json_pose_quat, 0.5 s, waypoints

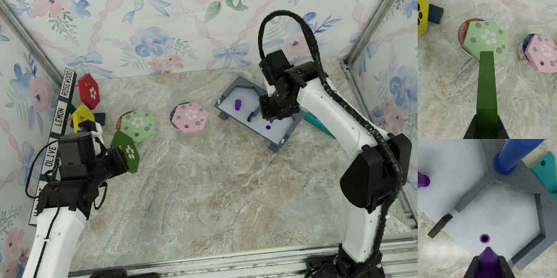R 437 -170 153, 27 -3 -96, 5 -100 4, 19. L 326 281 192, 66 -13 -74, 14 -95 29, 15. Camera 3 52 853, 47 -2 -88, -9 -100 -2
{"right": {"position": [0.437, -0.170, 0.153], "rotation": [0.018, 0.990, 0.030, 0.135], "gripper": 0.019}, "left": {"position": [0.326, 0.281, 0.192], "rotation": [0.113, 0.925, 0.116, 0.344], "gripper": 0.015}}

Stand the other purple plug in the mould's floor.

{"right": {"gripper": 0.000}, "left": {"position": [0.344, 0.362, 0.167], "rotation": [0.049, 0.944, 0.010, 0.326], "gripper": 0.000}}
